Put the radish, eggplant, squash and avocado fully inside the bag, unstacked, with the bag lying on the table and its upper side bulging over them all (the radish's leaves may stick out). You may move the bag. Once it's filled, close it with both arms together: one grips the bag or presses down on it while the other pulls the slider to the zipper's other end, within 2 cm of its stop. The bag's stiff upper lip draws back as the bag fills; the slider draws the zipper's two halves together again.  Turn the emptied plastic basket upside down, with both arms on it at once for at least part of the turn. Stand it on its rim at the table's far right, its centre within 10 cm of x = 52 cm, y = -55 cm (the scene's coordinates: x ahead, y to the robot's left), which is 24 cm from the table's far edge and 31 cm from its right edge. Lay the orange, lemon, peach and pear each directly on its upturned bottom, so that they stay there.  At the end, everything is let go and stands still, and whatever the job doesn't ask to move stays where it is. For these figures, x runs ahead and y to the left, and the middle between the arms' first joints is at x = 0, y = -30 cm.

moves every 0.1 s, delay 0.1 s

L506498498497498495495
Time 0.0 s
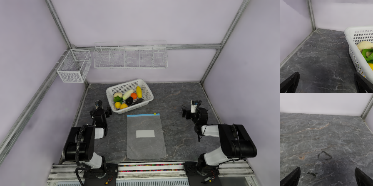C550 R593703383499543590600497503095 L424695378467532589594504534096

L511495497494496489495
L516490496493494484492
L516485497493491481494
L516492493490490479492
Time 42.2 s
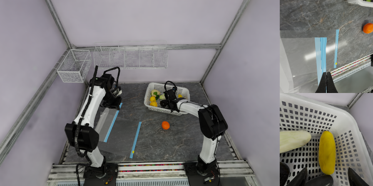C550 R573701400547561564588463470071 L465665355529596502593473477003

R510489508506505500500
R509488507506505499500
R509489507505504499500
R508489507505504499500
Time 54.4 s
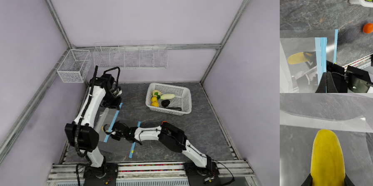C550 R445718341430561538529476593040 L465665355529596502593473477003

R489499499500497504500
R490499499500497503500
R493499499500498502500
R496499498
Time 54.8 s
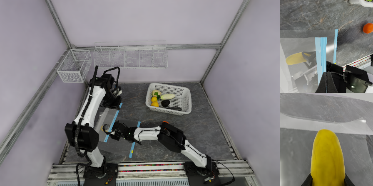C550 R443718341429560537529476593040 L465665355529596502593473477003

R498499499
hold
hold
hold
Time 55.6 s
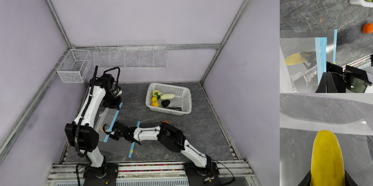C550 R442717341428559536528477593053 L465665355529596502593473477003

hold
hold
hold
R515496496
R528491493
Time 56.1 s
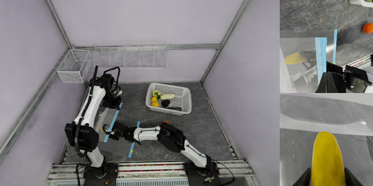C550 R442718341428558537528477593058 L465665355529596502593473477003

R541484490
R532479493
R530472496
R530465497501500503500
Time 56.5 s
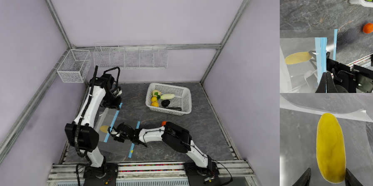C550 R452718337429561535527477594058 L465665355529596502593473477003

R539463494
R529464497501500504500
R536459505501500502500
R547458510499499499500
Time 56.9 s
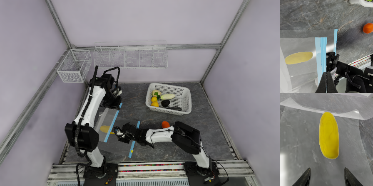C550 R461710334428561534525477594058 L465665355529596502593473477003

R555463516498499495500
R552465519497498493500
R547475517496496491500
R537492507495495490500
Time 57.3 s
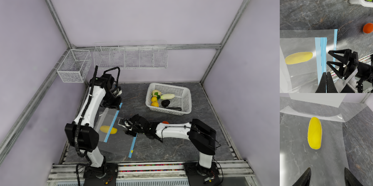C550 R474697341428560534526477594058 L465665355529596502593473477003

R537494506495495489500
R538487507495495489500
R542476512495494490500
R534473511497496493500
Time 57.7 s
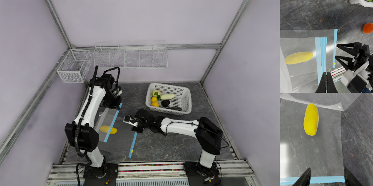C550 R484696345434569529520479596058 L465665355529596502593473477003

R534472509497495493500
R537477506495494491500
R542477507494494490500
R537480506495496492500
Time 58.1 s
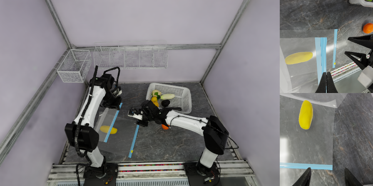C550 R493688352438574525515480597058 L465665355529596502593473477003

R539480504495496492500
R540480503494494492500
R543477505493494491500
R537481503494495493500
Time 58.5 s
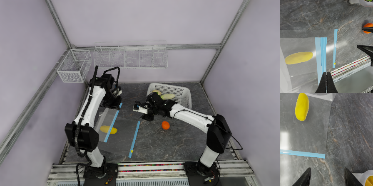C550 R502682359441578522511481597058 L465665355529596502593473477003

R539489501493495493500
R542498499491495492500
R546497503490495493500
R537497503491496494500
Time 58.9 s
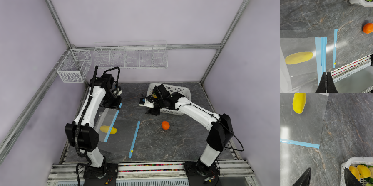C550 R511677363444580520509481598058 L465665355529596502593473477003

R536506502490496496500
R537516500488496497500
R542519502487496498500
R534515501489497499500
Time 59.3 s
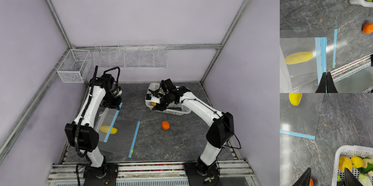C550 R522677369445582517507484598058 L465665355529596502593473477003

R532515501490497500500
R531515501490497502500
R534518503489497504500
R529516501489499503500
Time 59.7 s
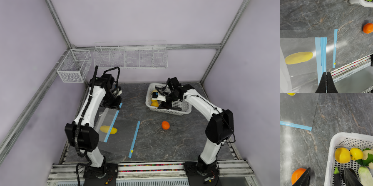C550 R533682376445582513507489599058 L465665355529596502593473477003

R529516501489499504500
R528515500489498505500
R531517503489498506500
R527515500489499505500
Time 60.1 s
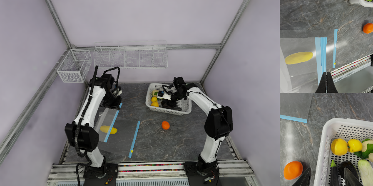C550 R541686381443581511509493599058 L465665355529596502593473477003

R528515499488499505500
R527514498488498506500
R529514500488498507500
R525514496488499506500
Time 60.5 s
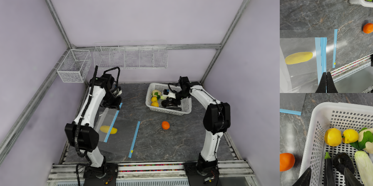C550 R552692388440580508510497599058 L465665355529596502593473477003

R523512493488499506500
R517508490488498506500
R514506491489498506500
R512506489488499506500
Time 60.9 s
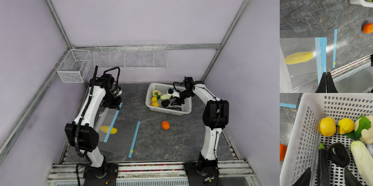C550 R559695392438578506509499600058 L465665355529596502593473477003

R512506487488500505500
R510505486488500505500
R507504485488500505500
R506503485489500505500
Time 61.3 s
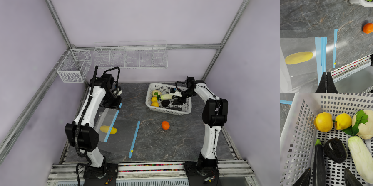C550 R562697394437578505509501600058 L465665355529596502593473477003

R506503485489500505500
R507503486489500505500
R506502485489501505500
R503502483488501505500
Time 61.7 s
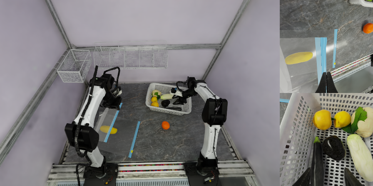C550 R564698395437577505509501600058 L465665355529596502593473477003

R501501481488501504500
R499500482489500504500
R499500482489501504500
R500500483489501504500
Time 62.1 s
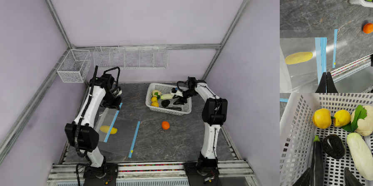C550 R565698395436577504509502600058 L465665355529596502593473477003

R500501484490501504500
R500501486492501503500
R500500489494500502500
R499500492496500501500
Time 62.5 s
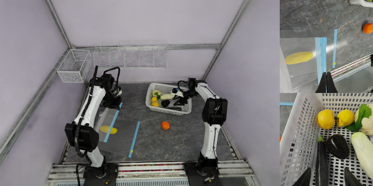C550 R565698393434575500510508599058 L465665355529596502593473477003

R499500494
R500501498
hold
hold
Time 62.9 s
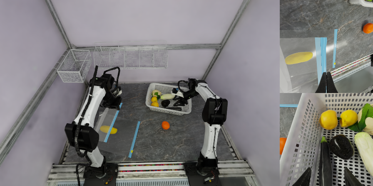C550 R565698391433575498510511599058 L465665355529596502593473477003

hold
R500515495
R500530491
R501535490
R497529500505500499500
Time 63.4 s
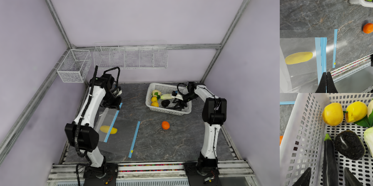C550 R565706387433574493510517598058 L465665355529596502593473477003

R492524510508500499500
R490521512508500499500
R489522510506500499500
R489516507504500499500
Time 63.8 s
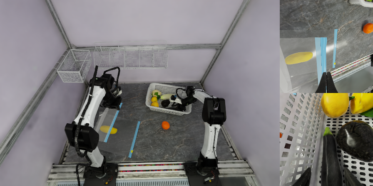C550 R564714387433574496510514599058 L465665355529596502593473477003

R492512505
R494508504501500500495
R494507503500501500495
R494506502500501500492
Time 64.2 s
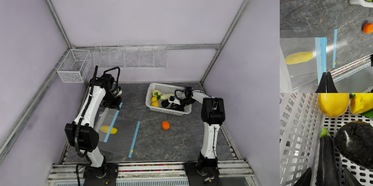C550 R563717388433575498509511599055 L465665355529596502593473477003

R495505502500500500492
R495504501500500500492
R494503501500500500492
R494503501500500500492
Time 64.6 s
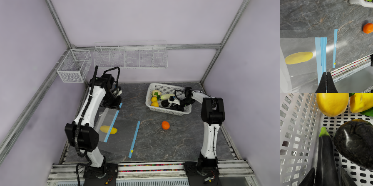C550 R563717388433575498510511599044 L465665355529596502593473477003

R495503500500500500492
R497503499499500500492
R499503499499500500492
R500502499499500499492
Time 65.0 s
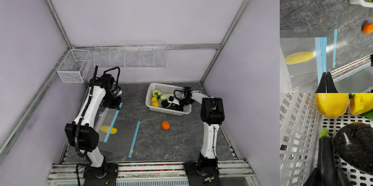C550 R562717388433575499510511599035 L465665355529596502593473477003

R500502499499500499492
R500502499500500499495
R500502499500500499495
R500486499500500499506
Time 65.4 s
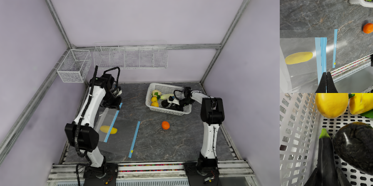C550 R561718388433575499510511599034 L465665355529596502593473477003

R500470499
R500455498
R501442499
R503447502
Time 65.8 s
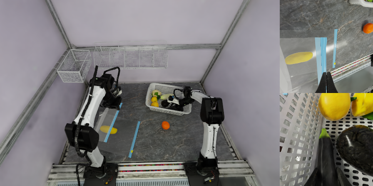C550 R561715387433574495510515598034 L465665355529596502593473477003

R504456502504500499500
R504468501504500499500
R504475501504500499500
R504477503505500499500
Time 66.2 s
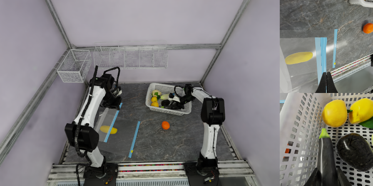C550 R560709387433574494510516598034 L465665355529596502593473477003

R504477505506500499500
R504478505506500499500
R504483505505500499500
R504491503503500499500
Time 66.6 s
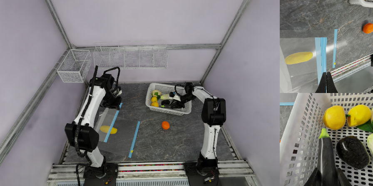C550 R560703388433574497510512599034 L465665355529596502593473477003

R503501501
R502505499
R501505499
R501505499
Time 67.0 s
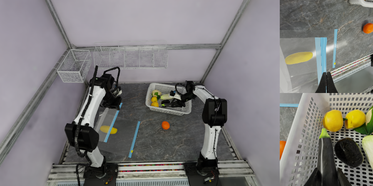C550 R561702388434575498509511599034 L465665355529596502593473477003

R500504499
R500504499
R500504499
R500504499
R500504499
R500504500
R500503500
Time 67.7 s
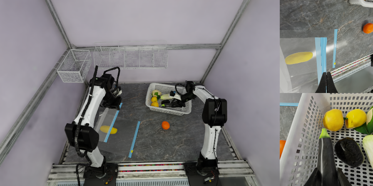C550 R561702388434575498509511599034 L465665355529596502593473477003

R500502500
R500502500
R500502500
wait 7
R500479500499505498500
R500455499498510495500
R492438492498513494500
R485422486500515493500
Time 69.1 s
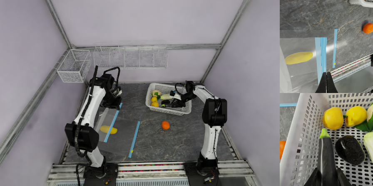C550 R562699388437577498516515598034 L465665355529596502593473477003

R484434486502511495500
R477455481502508498500
R475479477500506499500
R470492471499505499500
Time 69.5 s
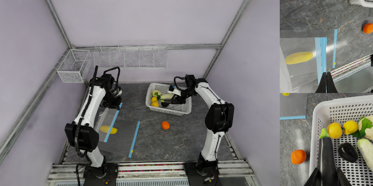C550 R556684382439579503523513597034 L465665355529596502593473477003

R475490481501504499500
R475487485505504501500
R474488486507504502500
R470493479506503502500
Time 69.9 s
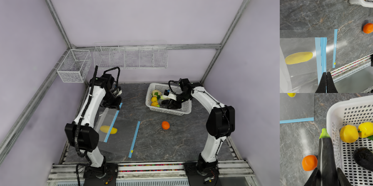C550 R548687373441580500524518595034 L465665355529596502593473477003

R473490487507502502500
R472489489508503503500
R472491489507504503500
R468493482507503503500
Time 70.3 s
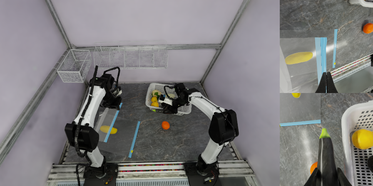C550 R540689365441580500524518596034 L465665355529596502593473477003

R473489489507502503500
R473488490507503504500
R471489490508504504500
R467492483507504504500
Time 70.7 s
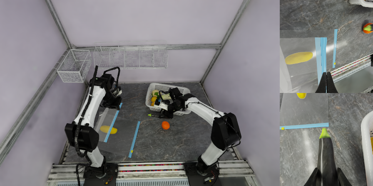C550 R531692356441581500524517596034 L465665355529596502593473477003

R471489488507503504500
R471488491507504505500
R470489491508505506500
R466491485507504506500
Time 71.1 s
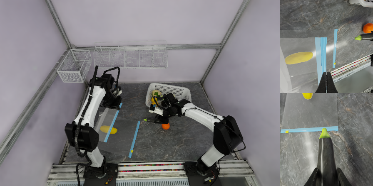C550 R523695348441581500523517596034 L465665355529596502593473477003

R470487489507503506500
R469485493508504507500
R468486492508505507500
R463489485507504507500
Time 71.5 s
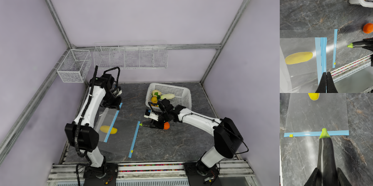C550 R516697341441581500523517596034 L465665355529596502593473477003

R468486489507503507500
R468485492507504508500
R466486491507505508500
R461489486507505508500
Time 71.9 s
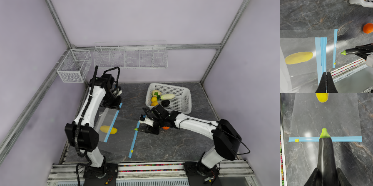C550 R508699334441581500522516596034 L465665355529596502593473477003

R467488489506504508500
R467490491505504508500
R465493491504505507500
R460497485504505507500
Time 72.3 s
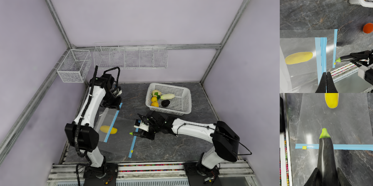C550 R500700326440580502521514597034 L465665355529596502593473477003

R465494487504503507500
R463491490505504508500
R460489492505505509500
R454490488505505510500
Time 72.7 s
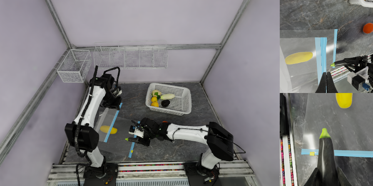C550 R493704318441581501521514597034 L465665355529596502593473477003

R459485491504504510500
R453482498505504512500
R447483505505505512500
R442486504505504512500
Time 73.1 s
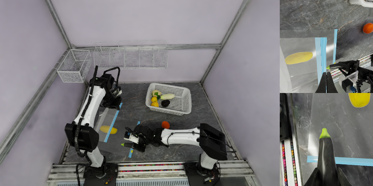C550 R484709313442581503522513597034 L465665355529596502593473477003

R441491505504503511500
R442492509504503511500
R443491515504504512500
R442489516504503512500
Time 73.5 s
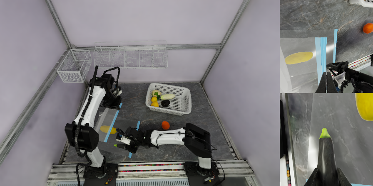C550 R473714312442581503522512597034 L465665355529596502593473477003

R443487514503503511500
R449482511503502511500
R455481509503502510500
R463483507503502508500
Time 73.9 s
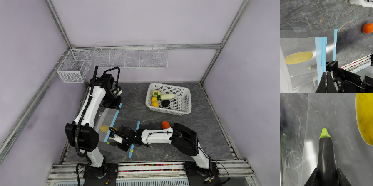C550 R460717316439579504523512597034 L465665355529596502593473477003

R465484507502502507500
R469486506502502506500
R475485504502501506500
R479487503502501506500
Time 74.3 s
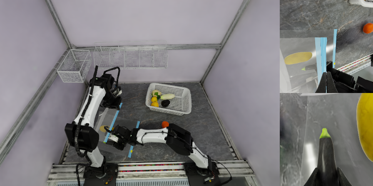C550 R454718318438579505523512597034 L465665355529596502593473477003

R482490502502501506500
R483492502502501506500
R483494502502501506500
R483497502502501506500
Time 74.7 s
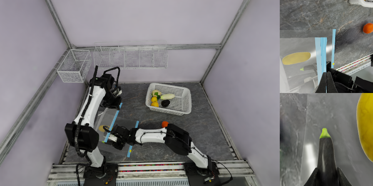C550 R452718318438578505523512597034 L465665355529596502593473477003

R484498501502501505500
R486498501502501505500
R488498500501501504500
R489497500501501504500
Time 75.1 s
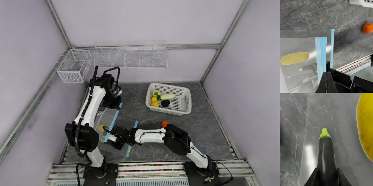C550 R450719319436577505522512597034 L465665355529596502593473477003

R490497500501501503500
R490497500501501503500
R490497500501501503500
R492497499501502503500
